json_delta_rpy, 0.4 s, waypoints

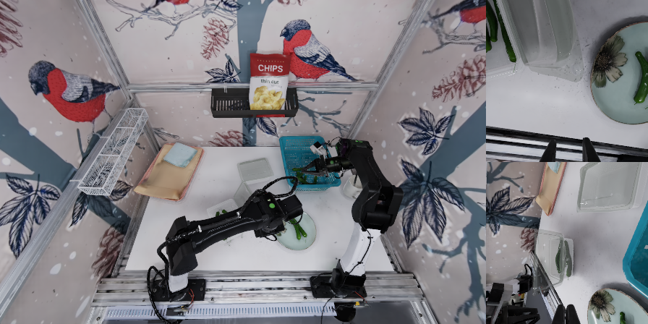R 398 -212 225, 10 89 -45, 22 -46 -86, 0. L 173 -31 168, 22 -4 -98, 20 -98 9, 21. Camera -107 60 898, 64 -1 -77, -2 -100 0

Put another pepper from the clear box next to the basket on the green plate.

{"right": {"position": {"x": 0.2, "y": 0.1, "z": -0.1}, "rotation": {"roll": 0.1, "pitch": 0.0, "yaw": 0.0}}, "left": {"position": {"x": 17.7, "y": 102.3, "z": -12.1}, "rotation": {"roll": 4.4, "pitch": -1.9, "yaw": -1.0}, "grip": 0.23}}
